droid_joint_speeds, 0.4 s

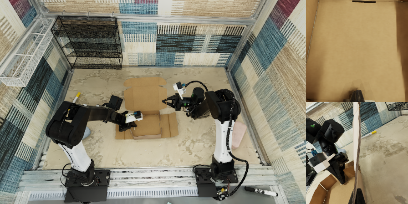R joints 11 125 50 74 -75 27, 375 -70 109, 8 100 -1, 87 -7 -50, 1. L joints -21 100 44 -13 36 59, 272 99 16, 6 -65 -76, -100 -7 -1, 0. Camera -163 27 882, 57 -3 -82, -2 -100 3

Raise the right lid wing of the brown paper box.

[0.00, -0.01, -0.02, 0.01, 0.00, 0.00, 1.00, 0.00, 0.00, 0.00, 0.00, 0.00, 0.00, 1.00]
